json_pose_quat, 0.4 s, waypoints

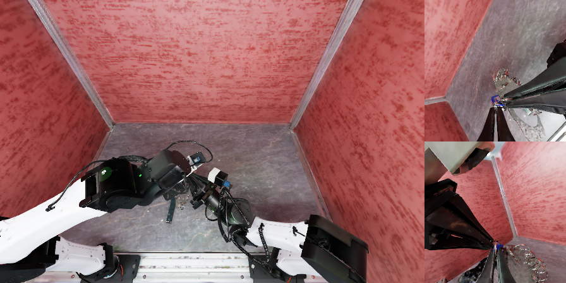R 215 10 305, 60 71 37, 80 -52 -28, 2. L 217 37 324, 66 -21 -72, -70 -53 -48, 2. Camera -53 -61 798, 64 -1 -77, 0 -100 1
{"right": {"position": [0.215, 0.010, 0.305], "rotation": [0.462, -0.539, -0.156, -0.687], "gripper": 0.002}, "left": {"position": [0.217, 0.037, 0.324], "rotation": [0.086, -0.796, 0.477, -0.362], "gripper": 0.002}}

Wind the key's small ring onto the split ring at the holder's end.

{"right": {"position": [0.232, -0.004, 0.301], "rotation": [0.446, -0.554, -0.115, -0.694], "gripper": 0.000}, "left": {"position": [0.213, 0.035, 0.321], "rotation": [0.112, -0.792, 0.447, -0.400], "gripper": 0.000}}
